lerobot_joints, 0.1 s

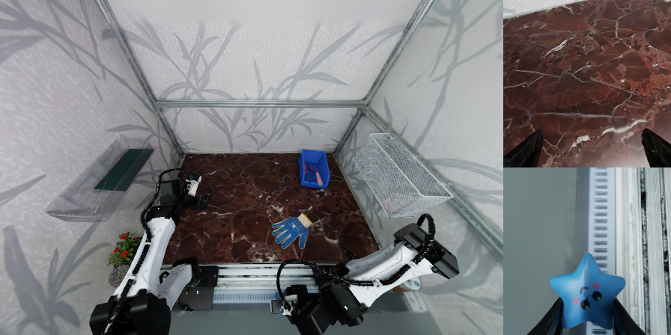R joints 118 65 29 -26 14 23, -83 -61 56, -1 52 -85, 100 1 -1, 44. L joints 10 60 45 -33 18 19, 301 302 168, 67 -20 -72, -28 -96 1, 92. Camera -45 62 789, 64 0 -77, -1 -100 0
{"right_j1.pos": 117.6, "right_j2.pos": 64.5, "right_j3.pos": 28.6, "right_j4.pos": -25.5, "right_j5.pos": 13.8, "right_j6.pos": 23.1, "right_grip.pos": 47, "left_j1.pos": 10.1, "left_j2.pos": 60.0, "left_j3.pos": 44.9, "left_j4.pos": -32.8, "left_j5.pos": 18.2, "left_j6.pos": 18.8, "left_grip.pos": 99}

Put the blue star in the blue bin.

{"right_j1.pos": 102.7, "right_j2.pos": 54.0, "right_j3.pos": 35.4, "right_j4.pos": -42.5, "right_j5.pos": 13.9, "right_j6.pos": 21.2, "right_grip.pos": 41, "left_j1.pos": 10.1, "left_j2.pos": 60.0, "left_j3.pos": 44.9, "left_j4.pos": -32.8, "left_j5.pos": 18.2, "left_j6.pos": 18.8, "left_grip.pos": 100}
